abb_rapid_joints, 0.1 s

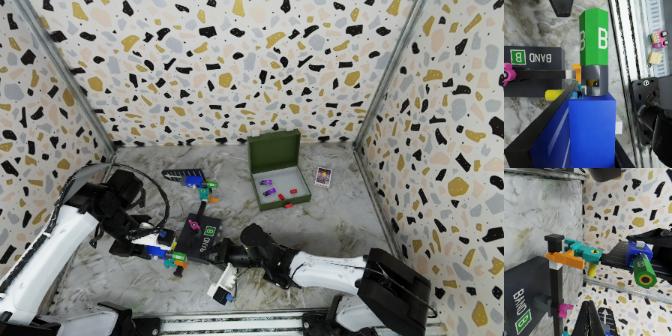R joints 59 80 33 29 -22 -100, 154 71 181, 14 94 -30, -2 30 95, 0. L joints -17 73 75 -93 16 84, 158 209 224, -8 -27 -96, -98 20 2, 32. Camera -119 -55 884, 64 -2 -77, -3 -100 0
T_ROB_R: MoveAbsJ [59.0,79.9,32.8,28.5,-22.4,-99.9], vmax, fine, tool0;
T_ROB_R: g_MoveTo 0.0;
T_ROB_L: MoveAbsJ [-16.6,72.7,75.3,-93.1,16.1,84.4], vmax, fine, tool0;
T_ROB_L: g_MoveTo 31.9;

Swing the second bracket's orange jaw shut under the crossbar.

T_ROB_L: MoveAbsJ [-16.4,72.4,74.1,-92.1,16.6,84.6], vmax, fine, tool0;
T_ROB_L: g_MoveTo 0.0;
